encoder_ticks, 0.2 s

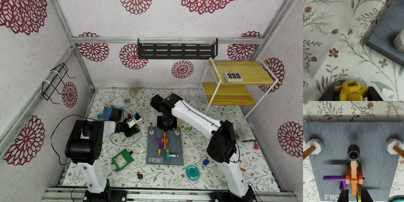R joints 44 130 124 -83 -1 46, 317 10 123, 2 1 -100, -3 -100 -2, 19. L joints -3 108 50 -4 35 47, 378 188 24, 36 -60 -72, -86 -51 0, 38. Camera -74 76 833, 65 2 -76, 2 -100 -1
2553,3530,3457,1107,2036,2573,19,2016,3281,2620,1999,2449,2581,38

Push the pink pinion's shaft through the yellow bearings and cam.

2549,3495,3418,1135,2048,2552,31,2016,3270,2624,1981,2449,2581,0
